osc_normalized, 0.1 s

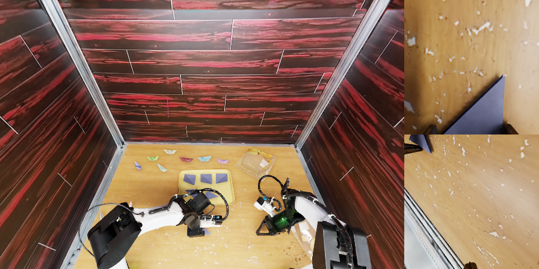R 180 -216 82, -20 69 -70, 27 -65 -71, 0. L 205 25 14, 2 -29 -96, -100 -7 0, 48. Camera -57 -1 888, 70 4 -71, 4 -100 -1

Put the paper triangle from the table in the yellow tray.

[0.000, 0.000, 0.000, 0.000, 0.000, 0.000, 1.00, 0.007, -0.008, 0.038, -0.024, -0.016, 0.003, 0.17]
